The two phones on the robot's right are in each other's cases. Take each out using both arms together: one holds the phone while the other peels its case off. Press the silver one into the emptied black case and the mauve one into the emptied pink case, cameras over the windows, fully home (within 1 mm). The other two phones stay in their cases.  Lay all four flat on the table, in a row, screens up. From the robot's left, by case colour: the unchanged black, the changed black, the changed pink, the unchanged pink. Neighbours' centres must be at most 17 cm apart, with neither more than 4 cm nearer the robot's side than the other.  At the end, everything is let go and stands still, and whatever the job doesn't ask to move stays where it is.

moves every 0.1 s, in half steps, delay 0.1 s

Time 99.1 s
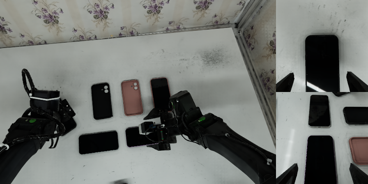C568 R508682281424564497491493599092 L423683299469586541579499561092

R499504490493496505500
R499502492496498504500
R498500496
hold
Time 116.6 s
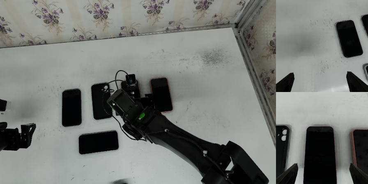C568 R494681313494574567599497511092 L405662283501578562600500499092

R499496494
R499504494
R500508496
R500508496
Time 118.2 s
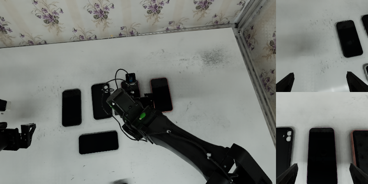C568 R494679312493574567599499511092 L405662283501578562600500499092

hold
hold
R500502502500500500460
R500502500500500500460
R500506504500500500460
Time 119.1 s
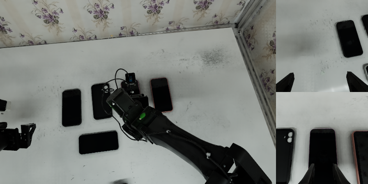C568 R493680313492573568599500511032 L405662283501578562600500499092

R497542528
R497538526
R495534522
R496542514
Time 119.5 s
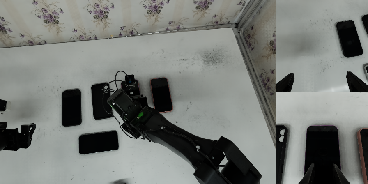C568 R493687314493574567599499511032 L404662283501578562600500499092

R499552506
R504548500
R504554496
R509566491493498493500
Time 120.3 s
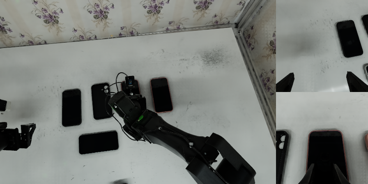C568 R491690318490568573599503511032 L404662283501578562600500499092

R519586474481498488500
R521592472482498486500
R524596469480498486500
R526598467478496485500
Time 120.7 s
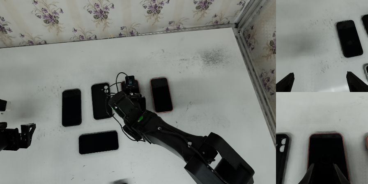C568 R490690319490565575599505510032 L404662283501578562600500499092

R526598465476496483500
R526598463474496483500
R526598463472496483500
R527598461472496483500
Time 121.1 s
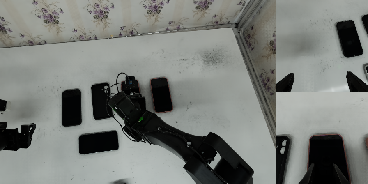C568 R490690320489564576599505509032 L404662283501578562600500499092

R527600461472496483500
R527598461472496483500
R526598463472496483500
R527600461472496483500
R526598463472496483500
R526598463472496483500
R527598461472496483500
R526592463472496483500
R526588465472496483500
R526570469472496483500
R526552471472496483500
R523530474474496483500
R519508478476494483500
R518486482478496485500
R518462486481496490500
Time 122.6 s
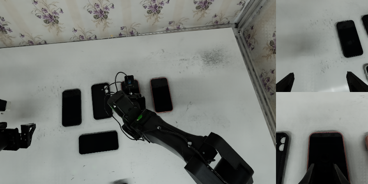C568 R490690318491568573599502510032 L404662283501578562600500499092

R513438489487498492540
R509412493492498497540
R493402487498498502540
R485406474500498502522
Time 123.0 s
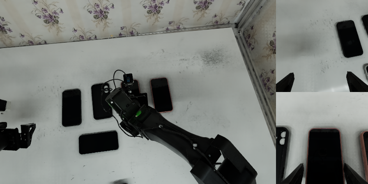C568 R491685316493574567599498512076 L404662283501578562600500499092

R475430457500488502511
R465452442500478502500
R461466439504460504500
R465476442505446505500
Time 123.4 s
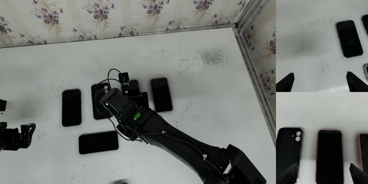C568 R488677310488574567598499518092 L404662283501578562600500499092

R463476453507434507500
R450468460511428511500
R442460461512422516500
R442460461514420516500
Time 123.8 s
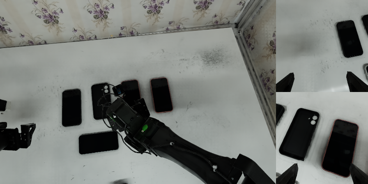C568 R485679301470574560589499546092 L404662283501578562600500499092

R442460459514418516500
R445460457514418516500
R449460458514420516500
R451460454514418516500
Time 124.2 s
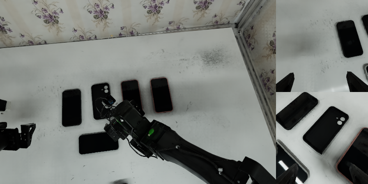C568 R479679294447572545566501575092 L404662283501578562600500499092

R453462452512418516500
R456464449512418516500
R458468447510418515500
R456472447511416513500
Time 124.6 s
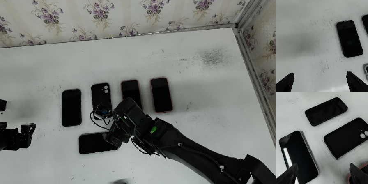C568 R474677287430568525534500594092 L404662283501578562600500499092

R456486447507426511500
R461504441503434508500
R467524438500452504500
R469532438498466504500
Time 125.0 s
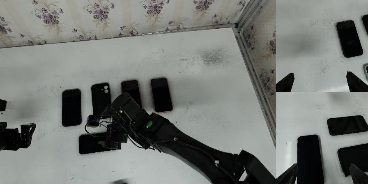C568 R468676282423563504502496600092 L404662283501578562600500499092

R472534448498478504500
R475536459497484506500
R487534476498490504500
R491526487496494504500
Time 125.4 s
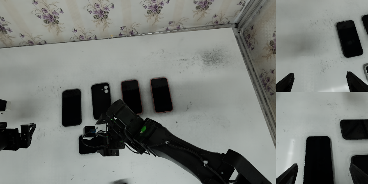C568 R464681276422563497493496600092 L404662283501578562600500499092

R493514489498494504500
R493506491498494504500
R495506489496494502500
R495506487496494502500
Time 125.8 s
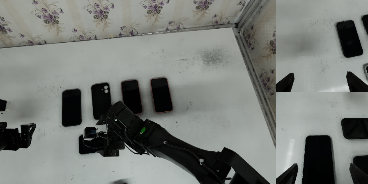C568 R464682276422562497493495600092 L404662283501578562600500499092

R495508487496494502500
R495506487496494502500
R495506487496494502500
R497504492
R498502496
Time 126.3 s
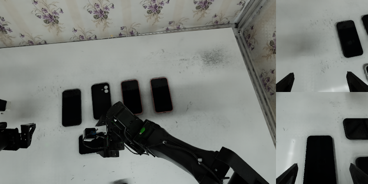C568 R464683275422562495491497600092 L404662283501578562600500499092

hold
hold
hold
hold
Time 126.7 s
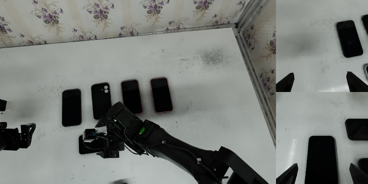C568 R463683274422562493490497599092 L404662283501578562600500499092

R498502502
R498506500
R496516496
R495528493
R497540492498500498500
R499548492
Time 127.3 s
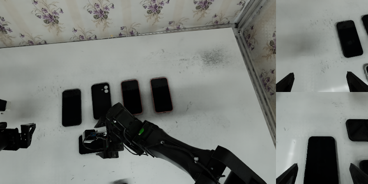C568 R463685274421561493489497599092 L404662283501578562600500499092

R500542496
R500532498
R500516500
R500506500
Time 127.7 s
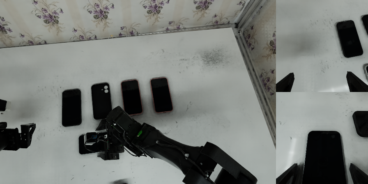C568 R463692273422562492488498599092 L404662283501578562600500499092

hold
R502504500
R502506498
R502504498
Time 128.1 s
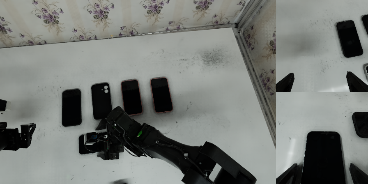C568 R462692273421561493488497599092 L404662283501578562600500499092

R502504498
R502504500
R502504500
R502504500
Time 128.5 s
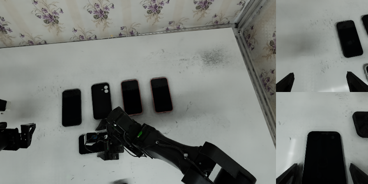C568 R462692273421561493489497599092 L404662283501578562600500499092

R502504500
R502504500
R502502500
R502504500
R502502500
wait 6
R502502500500500498464
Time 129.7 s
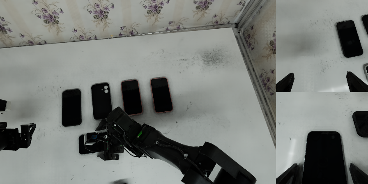C568 R462692273421561493489498599092 L404662283501578562600500499092

R502502500500500498464
R502502502502500498481
R504502502500500498485
R504502502500500498485
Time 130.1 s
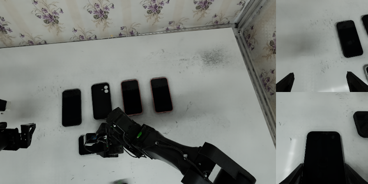C568 R462692272422562493489498599071 L404662283501578562600500499092

R504502502500500498485
R504502502
R504502502
R504492502
R504484502
R504458502
R502430502
R500408502
R494388503501500506490
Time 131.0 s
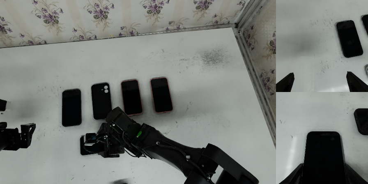C568 R464691272425566493489499599071 L404662283501578562600500499092

R483382508504500515490
R475378511508500521490
R473390511507510523490
R475402511507522523490
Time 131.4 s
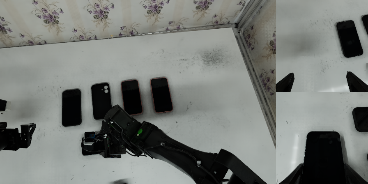C568 R467685272429570493491501600071 L404662283501578562600500499092

R475412509507540525490
R477420505507556525490
R473422509507566527490
R469416521508574531490
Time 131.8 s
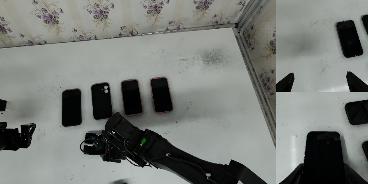C568 R469684269432573507509499600071 L404662283501578562600500499092

R468410531510580533490
R470408535510582535490
R472406533510584535490
R476410531510584537490
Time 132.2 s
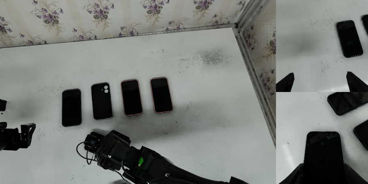C568 R470684268440574532542495591071 L404662283501578562600500499092

R480412530510586535490
R482414530510586535490
R482414530510588533490
R483424528510588533490
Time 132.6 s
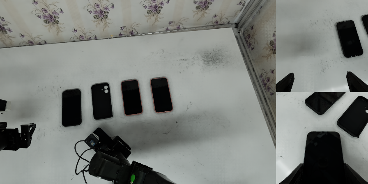C568 R470681268455571555572491569071 L404662283501578562600500499092

R491444525507588527490
R502462520505588523490
R507470527506578521490
R508474533508570521490
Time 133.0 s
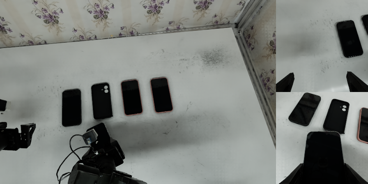C568 R468677269477567570592493538071 L404662283501578562600500499092

R506482549508552519490
R497488562508536517490
R490494567508524517490
R485494577510518519490
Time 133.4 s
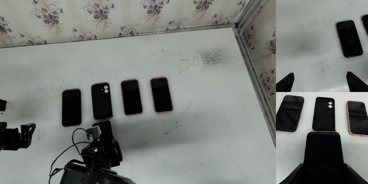C568 R469680273492567574598492518071 L404662283501578562600500499092

R480488568510512519490
R471482555512508521490
R465472540512504521490
R462466532511504523490
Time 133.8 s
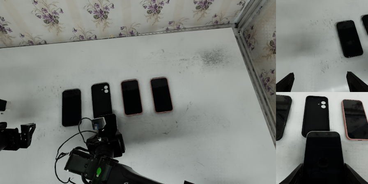C568 R471684280497567574599491513071 L404662283501578562600500499092

R465464528512504521490
R467462526510504521490
R469464527510504521490
R471464525510504521490
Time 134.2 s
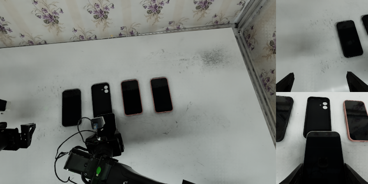C568 R470685280496567574599491513071 L404662283501578562600500499092

R471464525510504521490
R475466521508504519490
R480474516507504513490
R489482509505502509490
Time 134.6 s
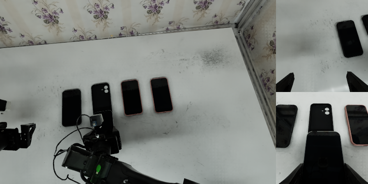C568 R467682283492565576599498512071 L404662283501578562600500499092

R496492504
hold
R504502498
R506504497
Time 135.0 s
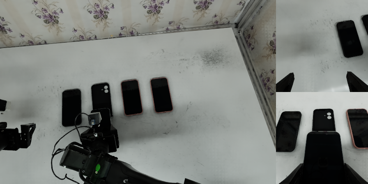C568 R465680284490563577599501512071 L404662283501578562600500499092

R506504497
R506504497
R506504497
R504500498
hold
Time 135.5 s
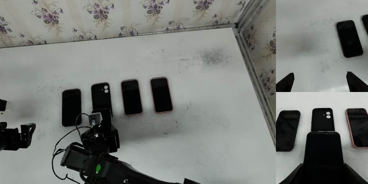C568 R466681284491563577599500512071 L404662283501578562600500499092

R500496500
R500496498
R500496498
R500496500
R498496500
R498496500
R498496500
R498496500
R497496510
R496496520
R490496551
R483496579498498500490
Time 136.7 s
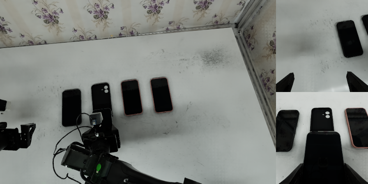C568 R467681285492563577599499511071 L404662283501578562600500499092

R474500604
R473518610493492495490
R475536598491488493490
R474544586489486491490
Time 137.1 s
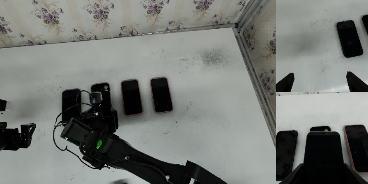C568 R465676302492561579600503507071 L404662283501578562600500499092

R475552561489486491490
R475556543491486493490
R480560520491488493490
R481560508493488495490
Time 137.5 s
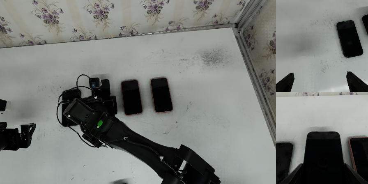C568 R463680314493563578600501509071 L404662283501578562600500499092

R481548504494490497490
R482536502494492499490
R483528504496494502490
R483528504496494502490
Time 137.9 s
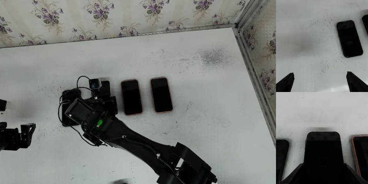C568 R463683314493564577599499510071 L404662283501578562600500499092

R484528502496494502490
R483526504496494502490
R488524503496494502490
R492514501
R494500501
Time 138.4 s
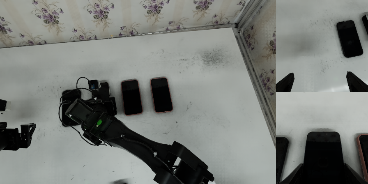C568 R462687314491566575599499513071 L404662283501578562600500499092

R498496502
R498496502
hold
hold
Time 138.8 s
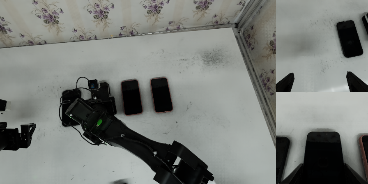C568 R461687314490566575599500513071 L404662283501578562600500499092

hold
R502500500
R502502500
R502508500
R502514500
R502518498
R502524498
R504526496
R507528495
